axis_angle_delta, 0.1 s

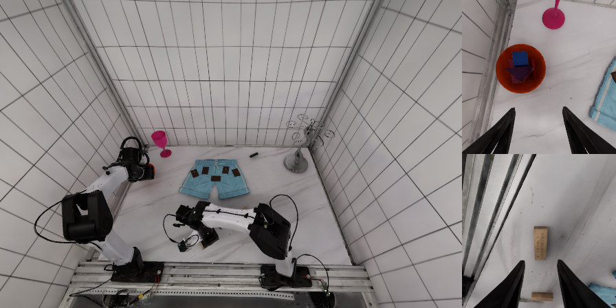R 123 23 62, 0 0 -100, 82 57 0, 48. L 411 375 112, 48 10 -87, 20 -98 0, 68. Camera -124 -89 880, 67 2 -74, 2 -100 -1

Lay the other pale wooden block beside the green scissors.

right position: 0.0 0.2 -1.7; rotation: 0.23 -0.95 -0.20 0.5; gripper: 4.9
left position: 0.0 0.0 0.0; rotation: -0.37 0.59 0.72 0.1
